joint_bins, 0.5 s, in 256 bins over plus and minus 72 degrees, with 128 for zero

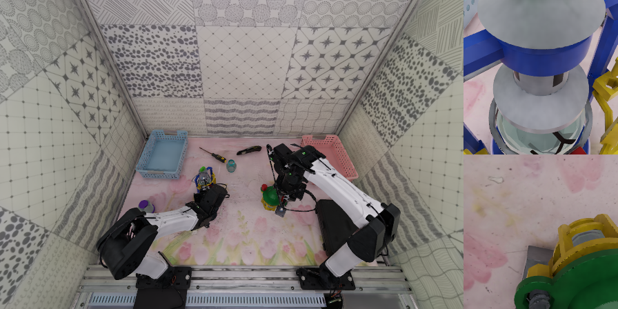R joints 34 94 94 -89 1 -119, 240 -149 198, 0 -1 -100, 46 89 -1, 22. L joints -42 84 35 6 -46 -33, 329 172 101, 84 19 -50, 22 -98 -1, 4. Camera -112 59 886, 63 0 -77, 1 -100 1

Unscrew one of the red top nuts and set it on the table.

120 114 110 132 128 132 44 120 128 129 117 119 121 0
